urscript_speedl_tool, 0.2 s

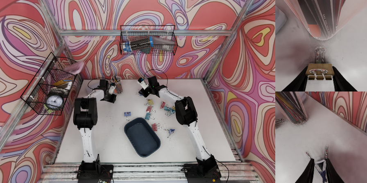R 27 836 690, -58 67 47, 65 2 76, 25. L -209 858 631, 17 88 44, 94 -1 -34, 49. Camera 884, 0 77 64, 100 0 0

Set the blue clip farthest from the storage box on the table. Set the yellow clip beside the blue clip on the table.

speedl(in_tool([0.043, -0.003, -0.176, 0.01, -0.01, 0.00]), a=5) # right
rq_move(237) # right
speedl(in_tool([0.035, 0.093, -0.122, 0.00, 0.00, 0.00]), a=5) # left
rq_move(164) # left
